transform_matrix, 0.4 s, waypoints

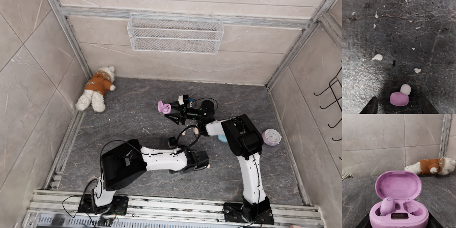R 411 59 149, 6 100 6, 100 -6 -7, 59. L 202 10 21, 38 17 -91, 38 -93 -2, 49. Camera -84 40 869, 55 1 -83, 5 -100 3
right matrix: 0.067 0.996 0.062 0.411 -0.067 -0.058 0.996 0.059 0.995 -0.071 0.063 0.149; gripper: 0.059
left matrix: 0.846 0.375 0.380 0.202 0.334 -0.927 0.171 0.010 0.416 -0.018 -0.909 0.021; gripper: 0.049

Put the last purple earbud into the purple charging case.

right matrix: 0.069 0.996 0.061 0.411 -0.066 -0.056 0.996 0.059 0.995 -0.073 0.062 0.149; gripper: 0.049
left matrix: 0.848 0.362 0.387 0.204 0.327 -0.932 0.156 0.010 0.418 -0.006 -0.909 0.015; gripper: 0.050
